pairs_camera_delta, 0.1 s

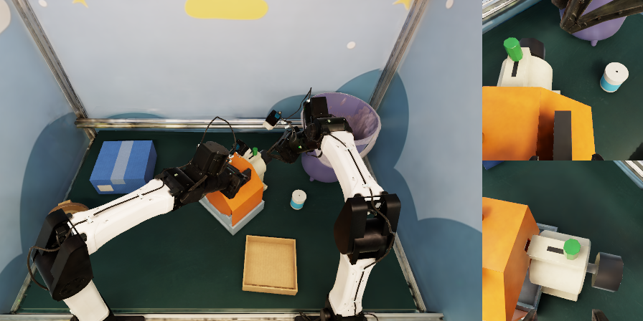R 100 -32 871, -63 18 76, 53 -62 58, 34. L -2 44 817, 56 -5 82, 71 54 -45, 33. Camera 882, 2 -64 -76

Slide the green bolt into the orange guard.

R: position x=-22 y=-7 z=+20 rotation rx=+0.6 ry=+4.0 rz=+1.8 | L: position x=-26 y=-2 z=-31 rotation rx=-0.5 ry=-1.1 rz=+2.1 grip=+1
